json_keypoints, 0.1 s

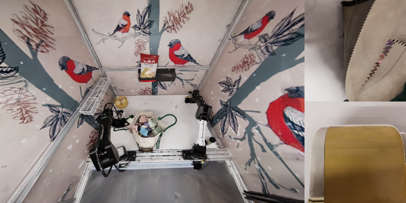R 608 -430 17, 53 1 -85, 1 -100 -1, 79. L 220 276 177, 25 -55 -79, -6 -83 56, 11. Camera -120 59 884, 65 -1 -76, -2 -100 0
{"right": {"points": [544.7, -432.1, 118.3, 607.9, -380.8, 17.2, 608.6, -480.2, 16.0]}, "left": {"points": [189.2, 342.1, 271.9, 218.9, 262.9, 185.4, 220.7, 288.1, 168.3]}}

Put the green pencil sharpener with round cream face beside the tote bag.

{"right": {"points": [524.7, -424.1, 185.3, 591.7, -371.6, 86.9, 593.3, -472.2, 85.7]}, "left": {"points": [190.2, 342.8, 271.7, 220.1, 268.0, 181.8, 221.6, 288.9, 168.4]}}
